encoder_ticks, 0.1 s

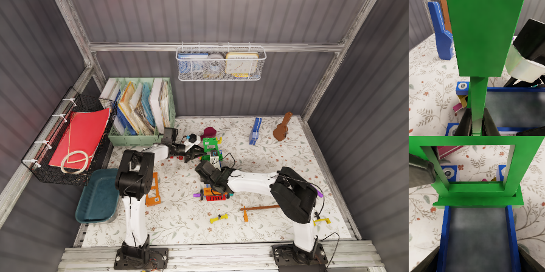R joints 53 115 72 -15 34 41, 349 13 56, 70 2 -71, 3 -100 0, 76. L joints -11 122 77 -7 71 51, 420 59 112, 3 -97 -24, -100 -3 0, 10. Camera -107 67 894, 63 -1 -78, -2 -100 0
2653,3360,2872,1875,2431,2514,76,1926,3440,2927,1971,2856,2628,10

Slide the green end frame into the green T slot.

2653,3360,2872,1874,2431,2515,35,1911,3432,2911,2014,2853,2597,0
